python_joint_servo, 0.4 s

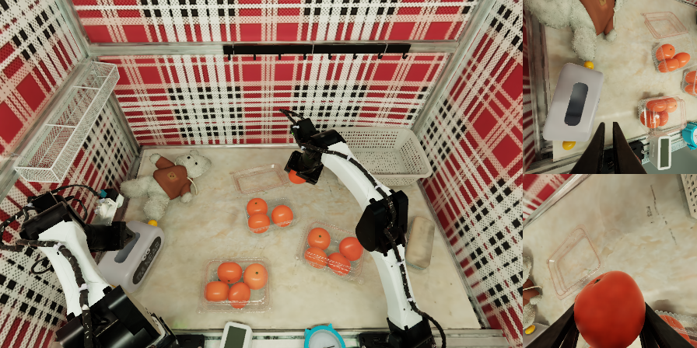R joints 25 136 135 -69 1 49, 488 -74 144, 32 14 -94, -37 -89 -26, 64. L joints 43 74 71 -77 30 40, 230 401 210, 44 -27 -86, -6 -96 27, 12. Camera -120 55 890, 64 0 -77, -1 -100 0
right.servo_j([0.440, 2.368, 2.365, -1.205, 0.013, 0.863])
right.gripper.move(0.064)
left.servo_j([0.746, 1.296, 1.240, -1.341, 0.525, 0.693])
left.gripper.move(0.012)

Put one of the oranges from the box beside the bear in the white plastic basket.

right.servo_j([0.322, 2.275, 2.355, -1.195, 0.031, 0.840])
right.gripper.move(0.041)
